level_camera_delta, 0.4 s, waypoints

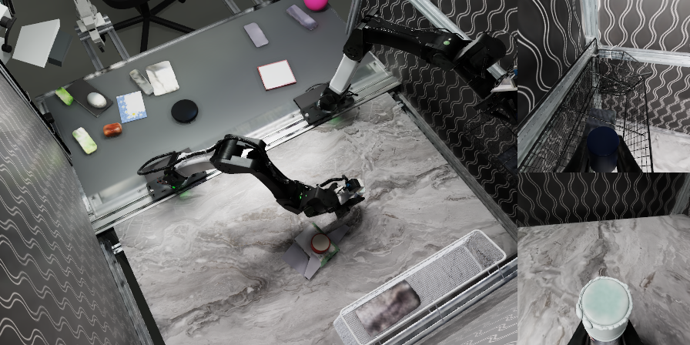R 313 1331 596, 90 29 34, 35 1 -94, 23. L 645 965 650, 67 28 -69, -72 -1 -70, 23. Camera 1390, 0 89 46, 100 0 0

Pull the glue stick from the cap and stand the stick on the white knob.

R497523498500500500477 L500500500500500500537
